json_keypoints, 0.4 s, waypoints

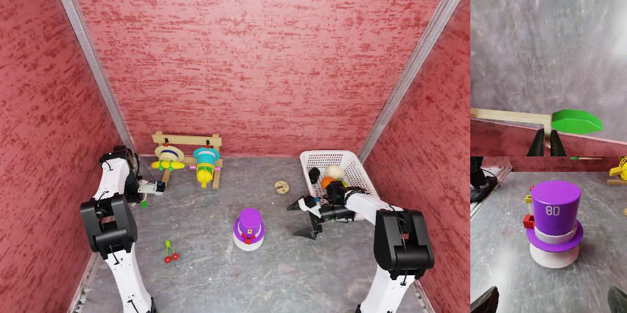R 322 -141 132, -4 93 -36, 100 5 1, 90. L 413 442 105, 6 3 -100, -98 -17 -6, 4. Camera -97 72 888, 69 0 -72, 1 -100 2
{"right": {"points": [327.4, -252.5, 175.4, 267.4, -143.6, 131.5, 376.8, -138.0, 132.6]}, "left": {"points": [405.3, 438.0, 224.8, 400.8, 439.9, 104.3, 424.3, 444.0, 105.8]}}

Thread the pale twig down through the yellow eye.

{"right": {"points": [327.4, -252.5, 175.5, 266.7, -143.6, 131.7, 377.4, -137.9, 132.7]}, "left": {"points": [383.7, 396.0, 256.1, 376.7, 369.0, 139.0, 395.9, 374.8, 138.2]}}
